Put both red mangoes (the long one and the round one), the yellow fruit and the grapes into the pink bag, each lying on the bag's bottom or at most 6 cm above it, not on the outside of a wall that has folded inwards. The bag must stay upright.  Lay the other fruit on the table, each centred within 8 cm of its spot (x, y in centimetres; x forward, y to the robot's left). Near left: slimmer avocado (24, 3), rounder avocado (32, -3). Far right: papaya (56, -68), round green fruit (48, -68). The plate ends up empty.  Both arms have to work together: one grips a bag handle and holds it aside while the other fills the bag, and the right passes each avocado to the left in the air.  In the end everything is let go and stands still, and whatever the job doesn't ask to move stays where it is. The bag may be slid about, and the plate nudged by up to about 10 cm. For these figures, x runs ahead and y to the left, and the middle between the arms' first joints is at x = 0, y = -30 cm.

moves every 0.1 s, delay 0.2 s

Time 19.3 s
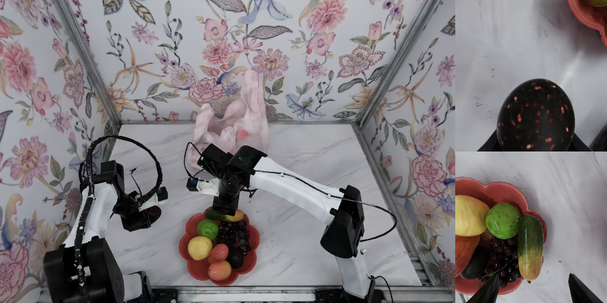C550 R497679344484598513514489598073 L434695337520598509546499411049

R505511494498502487500 L485501495494496507500
R507511494498502489500 L487501497495496506500
R507510493498501491500 L488500498495497505500
R506509494498501493500 L488500498495497505500
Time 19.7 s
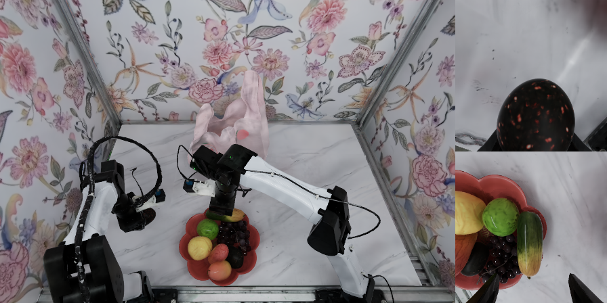C550 R496680344492599514515487598073 L429696336510599506548500412049

R504508495498501495500 L489500499496497505500
R503508495498501496500 L491500498496497504500
R502507496498500496500 L494499499497498502500
R501506497498500497500 L496499499497498501500
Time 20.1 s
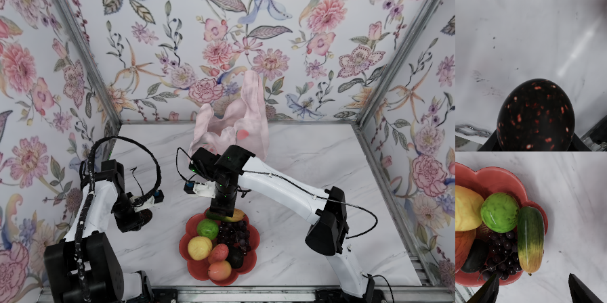C550 R498680343495599514515487598073 L426697336503600504549502413049

R501503499 L498499499497498500500
hold
hold
L500498499
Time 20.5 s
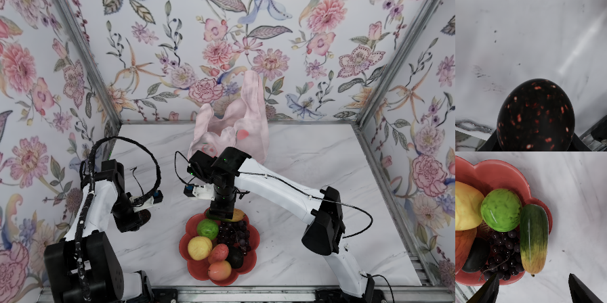C550 R498682342499599512515488598073 L425697336501600503550502413049

L501498498
L501499497
L502500496
L501500497
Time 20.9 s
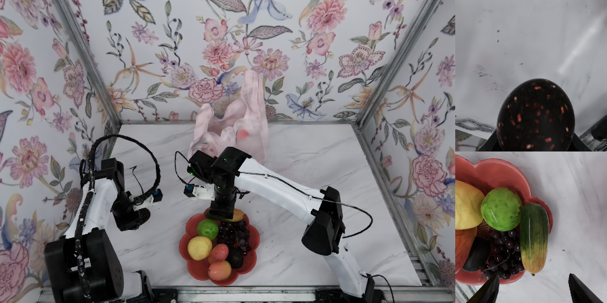C550 R498682342498599512515488598073 L425697336501600502551501414049

hold
hold
hold
hold
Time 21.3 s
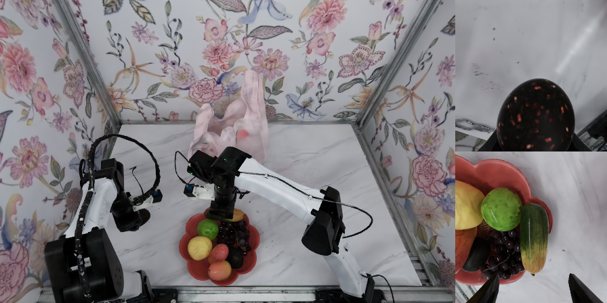C550 R498682342498599512515488598073 L425697335502600500551499414049

R500509501500500499500 L501510501
R500519503499500498500 L501520501
R500532504499500497500 L501531501
R500539505499500497500 L501536500
R499537505499500497500 L501531502
R497532507 L500526505503501500500
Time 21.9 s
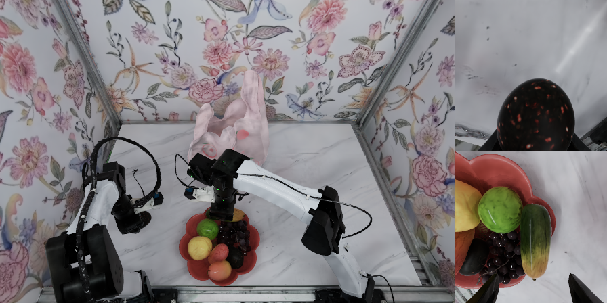C550 R499688342501599510515489598073 L425703334502600498551497414049

R496528507 L500522505504501500500
R498526506 L500520504503501500500
R499523506 L501517502
R500521505 L501512502
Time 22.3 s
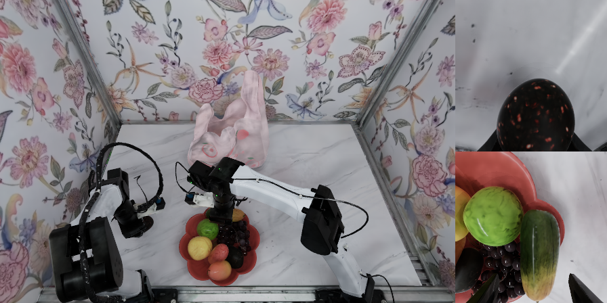C550 R498695342502599510515490598073 L425710335502600499551498414049

R501520505 L501509501
R502520505 L501506500
R502519505 L502506498
R503520505 L502506497
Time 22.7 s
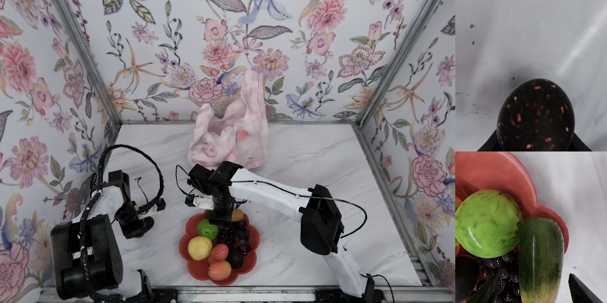C550 R497698343501599511515489598073 L425711336502600501551500414049

R503517504 L502506497
R503514503 L502505497
R502512503 L501502499
R503511502499499498494 L501501500500501499520
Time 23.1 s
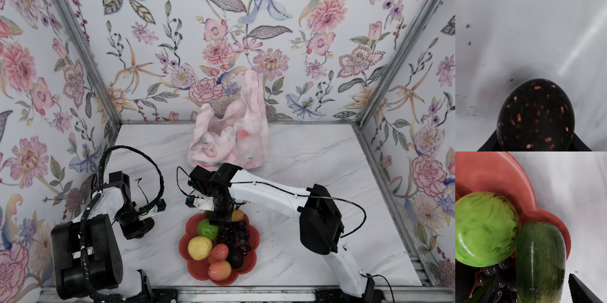C550 R497700343501599511515489598073 L425713335502600501551500414049

R504511502499499498494 L500500500500500500520
R504511502499500498488 L500500500500500500513
R504510502499500498488
R502506501500500499488
